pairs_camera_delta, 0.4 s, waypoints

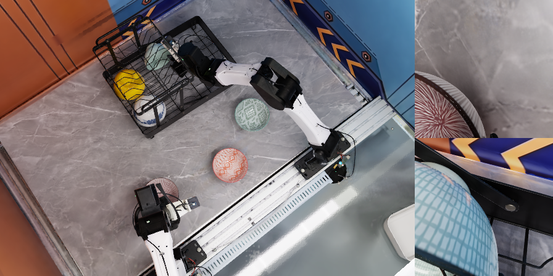R -123 -298 1525, -59 -41 69, 64 -76 10, 19. L -125 228 1337, 10 1 99, 38 93 -4, 6. Camera 1426, 0 -28 -96

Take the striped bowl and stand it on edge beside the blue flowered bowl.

R: position x=+43 y=+24 z=-21 rotation rx=-3.1 ry=+1.8 rz=-1.8 grip=-1 | L: position x=+13 y=-69 z=-21 rotation rx=+11.4 ry=-14.6 rz=+6.7 grip=-6
